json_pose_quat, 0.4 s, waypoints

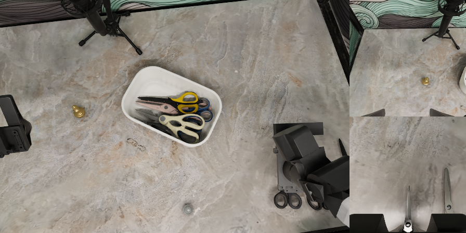R 180 -271 41, 30 -16 -94, -14 -98 13, 16. L 336 302 215, 74 1 -67, 0 -100 -1, 74. Camera 139 6 735, 33 -5 -94, -14 -99 0
{"right": {"position": [0.180, -0.271, 0.041], "rotation": [0.074, 0.983, -0.059, 0.155], "gripper": 0.016}, "left": {"position": [0.336, 0.302, 0.215], "rotation": [0.005, -0.913, 0.003, -0.407], "gripper": 0.074}}

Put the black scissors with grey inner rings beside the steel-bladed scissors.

{"right": {"position": [0.175, -0.278, 0.025], "rotation": [0.084, 0.980, -0.075, 0.163], "gripper": 0.000}}
